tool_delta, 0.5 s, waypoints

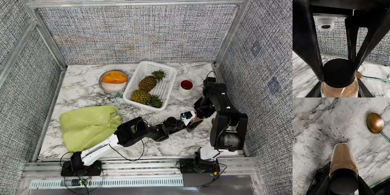R 298 856 446, 0 100 0, 68 0 -74, 42. L 289 891 443, 93 -11 35, 35 0 -94, 50. Camera 961, -1 84 55, 100 1 0

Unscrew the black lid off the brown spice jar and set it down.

R499500498498500366485 L500500500499500500480
